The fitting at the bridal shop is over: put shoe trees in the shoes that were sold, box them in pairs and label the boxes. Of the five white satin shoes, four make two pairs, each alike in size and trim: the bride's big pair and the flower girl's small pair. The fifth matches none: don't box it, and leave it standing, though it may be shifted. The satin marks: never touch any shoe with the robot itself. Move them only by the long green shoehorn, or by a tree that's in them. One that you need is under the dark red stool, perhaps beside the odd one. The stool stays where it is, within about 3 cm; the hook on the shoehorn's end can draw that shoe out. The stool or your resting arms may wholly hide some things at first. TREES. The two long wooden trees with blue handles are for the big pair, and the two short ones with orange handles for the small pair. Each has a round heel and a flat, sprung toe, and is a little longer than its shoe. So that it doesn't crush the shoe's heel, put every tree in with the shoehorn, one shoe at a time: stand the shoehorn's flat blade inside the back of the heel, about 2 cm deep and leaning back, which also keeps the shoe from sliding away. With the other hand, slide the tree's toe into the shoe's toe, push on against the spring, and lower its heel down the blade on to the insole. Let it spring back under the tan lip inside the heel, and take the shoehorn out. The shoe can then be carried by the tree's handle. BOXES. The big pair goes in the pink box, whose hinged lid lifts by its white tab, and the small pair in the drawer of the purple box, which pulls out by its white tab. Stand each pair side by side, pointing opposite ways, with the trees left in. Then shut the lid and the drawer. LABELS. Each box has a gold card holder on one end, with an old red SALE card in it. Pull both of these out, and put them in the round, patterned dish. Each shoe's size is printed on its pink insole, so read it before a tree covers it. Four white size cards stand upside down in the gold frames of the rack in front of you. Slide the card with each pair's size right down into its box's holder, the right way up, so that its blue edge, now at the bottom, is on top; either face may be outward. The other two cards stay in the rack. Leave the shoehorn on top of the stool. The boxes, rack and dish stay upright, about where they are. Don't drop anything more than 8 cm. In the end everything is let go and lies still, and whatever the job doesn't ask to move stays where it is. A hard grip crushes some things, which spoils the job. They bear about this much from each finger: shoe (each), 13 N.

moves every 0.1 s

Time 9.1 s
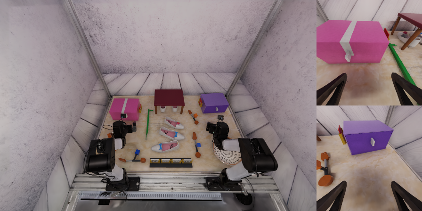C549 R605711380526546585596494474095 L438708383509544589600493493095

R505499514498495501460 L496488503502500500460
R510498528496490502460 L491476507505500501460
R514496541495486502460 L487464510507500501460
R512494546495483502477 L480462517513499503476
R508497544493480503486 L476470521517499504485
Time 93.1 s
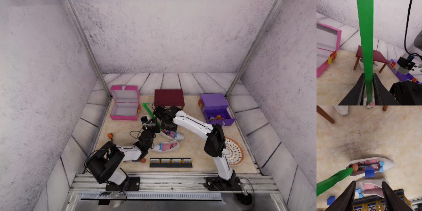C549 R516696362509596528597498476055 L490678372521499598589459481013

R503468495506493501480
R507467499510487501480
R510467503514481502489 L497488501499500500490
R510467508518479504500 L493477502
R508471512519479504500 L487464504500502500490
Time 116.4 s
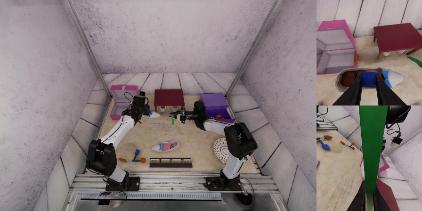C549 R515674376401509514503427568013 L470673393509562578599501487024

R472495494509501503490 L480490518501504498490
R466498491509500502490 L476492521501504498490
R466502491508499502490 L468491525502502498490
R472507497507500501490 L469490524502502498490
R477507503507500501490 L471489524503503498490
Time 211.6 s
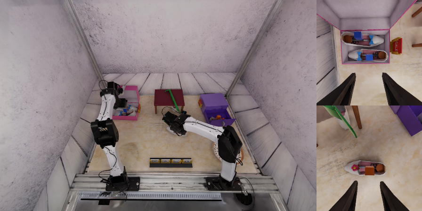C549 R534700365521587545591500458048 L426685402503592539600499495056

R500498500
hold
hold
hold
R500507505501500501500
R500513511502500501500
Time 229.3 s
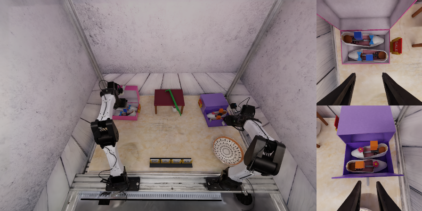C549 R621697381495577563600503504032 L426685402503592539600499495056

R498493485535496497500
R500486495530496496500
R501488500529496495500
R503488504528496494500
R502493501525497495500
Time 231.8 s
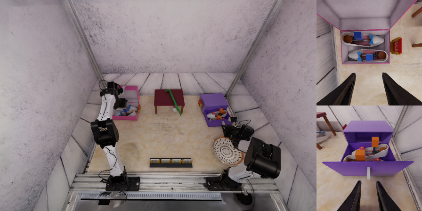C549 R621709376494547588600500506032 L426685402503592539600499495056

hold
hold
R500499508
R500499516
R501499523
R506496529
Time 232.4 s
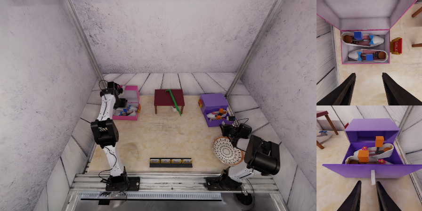C549 R618711379491549587600502509032 L426685402503592539600499495056

R508493536502504498500
R508493541502504498500
R507493546501504498500
R507493549501504498500
R507494537501504499500
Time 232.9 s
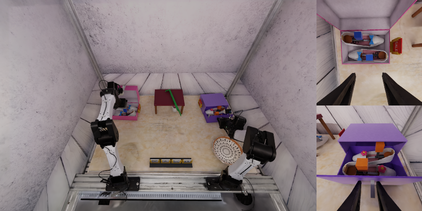C549 R618710395491548587600501510032 L426685402503592539600499495056

R506497536500504499500
R505501534499504499500
R505502532498503499500
R505501530499503499500
R505500525499503499500
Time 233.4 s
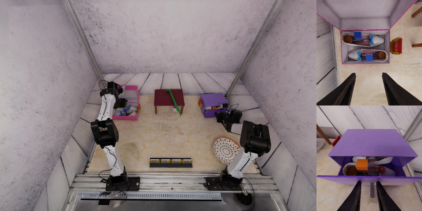C549 R617709406491547588600501509032 L426685402503592539600499495056

R505500524499503499500
R505500519
R505500516
R505500514
R505500515
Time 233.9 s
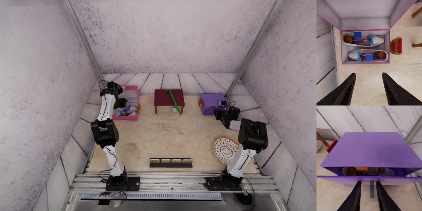C549 R616709412492548587600501509032 L426685402503592539600499495056

R505500515
R505500513500502499500
R505499512
R505499512
R505499510
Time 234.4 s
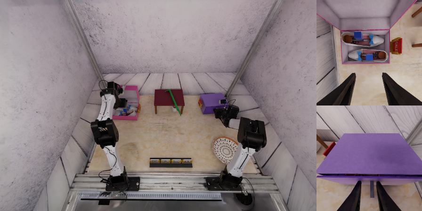C549 R616709415491548587600501509032 L426685402503592539600499495056

R505499509
R506499507
R505499507
R505499506
R505499506
R505499505
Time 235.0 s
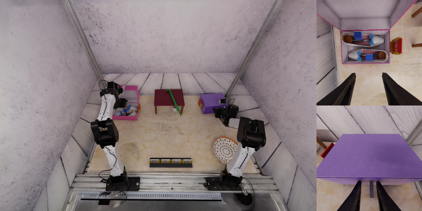C549 R616709417492548587600501509032 L426685402503592539600499495056

R504499503
R503499502
R502499501
R501498501
R501498501
R501498501
hold
hold
hold
R501498501
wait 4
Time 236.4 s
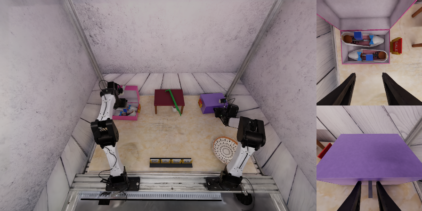C549 R617709417493548587600500508032 L426685402503592539600499495056

R501499498 L512501490500506501466
R501499496 L523503480500512501466
R501499494 L532502471501516502482
R500493484500499500481 L538494471503519502500
R498486474499499500481 L539488474506520501500
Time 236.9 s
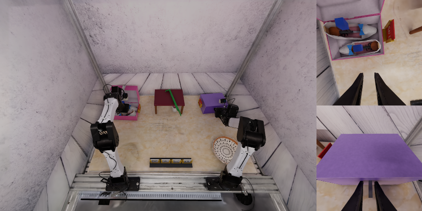C549 R617709416493548587600500508019 L434689393506594534598500482023

R497480465497499500489 L537490475505520501500
R497481470 L526494482504514500500
R492478483495499500500 L526497481502514500500
R485483493491498501500 L529499478502514500500
R480481498487499501500 L534500471501516500500
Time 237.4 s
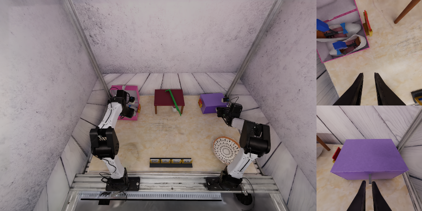C549 R617700412495550586600500506013 L445690384510594533594502465023

R483480498490499500500 L529497477502513500500
R479478501490499500500 L527495479502513500500
R478482503489500500500 L527497477502513500500
R474480509487500500500 L532501471500514500500
R477488506488500501500 L528500475500512499500
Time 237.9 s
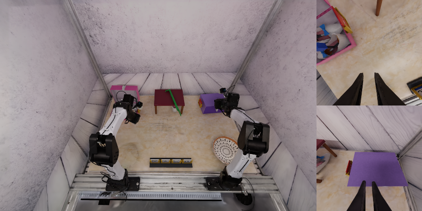C549 R609684420494553585600497509013 L456690374514594530587503450023

R477503505483501501500 L528498476501512499500
R477519503477502502500 L528500473501513499500
R472522507474502501500 L532502468500515500500
R477521499479502501500 L526499476500512500500
R482525490479502501500 L525499477501512500500
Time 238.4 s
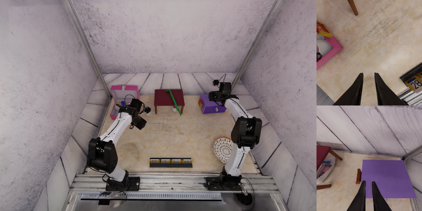C549 R599680428494563577600498509013 L468691365519595527577503437023

R488532483477503501500 L526502473500513500500
R488533487477503501500 L530504467499515500500
R489529487481502501500 L524500475500512500500
R485523492484501501500 L523500476500511500500
R484515499488500500500 L524502473500512500500
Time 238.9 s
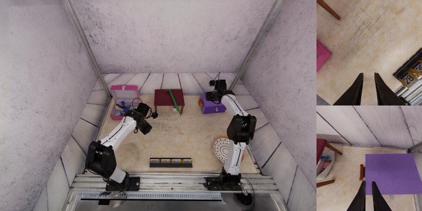C549 R595685429496574567600499507013 L478692357522595523567503425023

R482509508491500500500 L529504467499514501500
R486511502492500500500 L522502475500511501500
R488520497490500500500 L521501476500510501500
R489528495489500500500 L522502474499511501500
R488531499489500500500 L527504469499513501500
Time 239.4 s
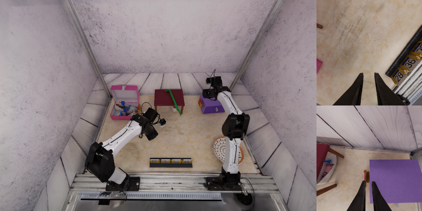C549 R591685434496576565600499507013 L489694347524595518552503415023

R489528497490500500500 L521502474499510500500
R490524496491499500500 L519503475499509500500
R491519496492499500500 L522502474499509500500
R492516498494499500500 L528503469499512500500
R493516496494500500500 L522503475499509500500
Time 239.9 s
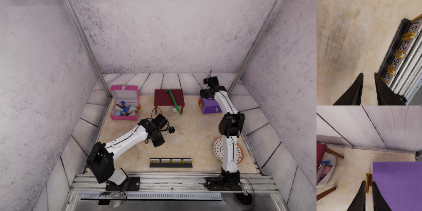C549 R588689437496578563600499508013 L500695336526596513536502407023

R494522493494500501500 L521504477499509501500
R495526494494500501500 L523506476499510501500
R496529495495500500500 L529507471498512502500
R497527494495500500500 L523506477498509501500
R497525493495499500500 L524504480499509501500
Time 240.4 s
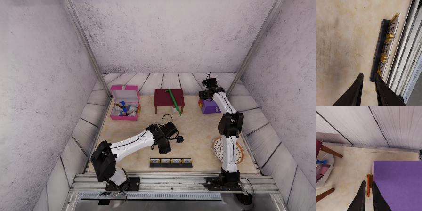C549 R587693437496578562600499508013 L509697326526596507520502402023

R497521492495499500500 L527502479499510500500
R496520491495499500500 L533502474499512500500
R497518490495499500500 L526502478499509500500
R497514491495499500500 L523505482499508500500
R497510491496499501500 L520507485499506499500
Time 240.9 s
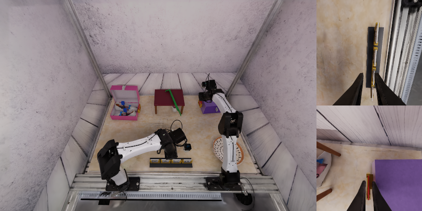C549 R587697437496579561600499508013 L519698318525597503506501400023

R497508492496499500500 L522509485499507499500
R497508492496499500500 L520508486499506499500
R497508491496499500500 L515509491499504499500
R497508492496499500500 L510509496
R497506493496499500500 L506510498
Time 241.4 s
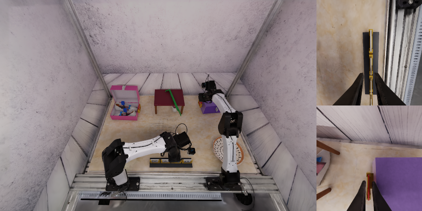C549 R587699436496581559600499508013 L524701316526596502501502400023

R497500495 L504512497
R498498497 L501515496
R500497499 L499516495
R500496500 L497516495498501502500
R501495501 L497514495498501502500
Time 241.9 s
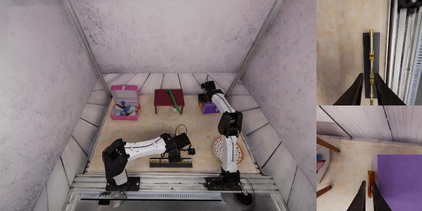C549 R586700435496582557600499508013 L524704316527596502501502400023

R501495502 L498511495498501502500
R501495502 L499509495498501502500
R501495502 L498508495498500502500
R501497502 L498508495498501502500
R501497501 L498507495498501502500
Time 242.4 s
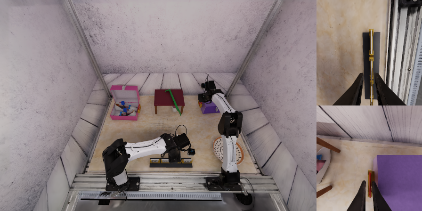C549 R586699435496582557600499508013 L524705316527596502501502400023

R501498501 L498507495498500502500
L498506496
L498504497
L499502498
hold
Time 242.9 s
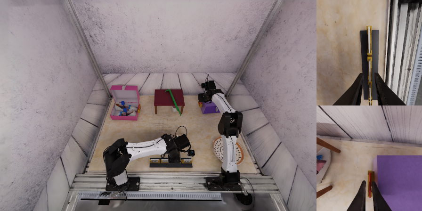C549 R586699435496582557600499508013 L524707315525597501500501400023

hold
hold
hold
R500502501502500500500 L503503500
R500505501 L506506500499501499500
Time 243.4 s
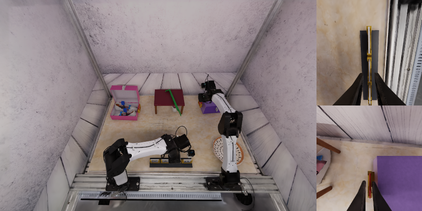C549 R586699435496581558600499508013 L524707315525597501501500400023

R500509500 L505509501
R500509499 L504509501
R500507499 L502508501
R500504499 L502505502
R500503499 L501506502
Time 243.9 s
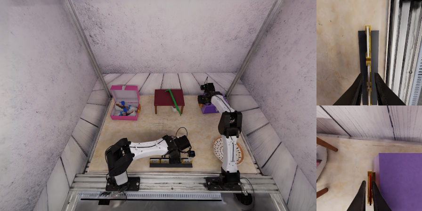C549 R586704435496581558600499508013 L525711314526597499500499400023

R500503498501500501500 L499506501
R500502498 L499506501
R500501498 L499503501
R500501497 L501500502
R500502497 L501499502
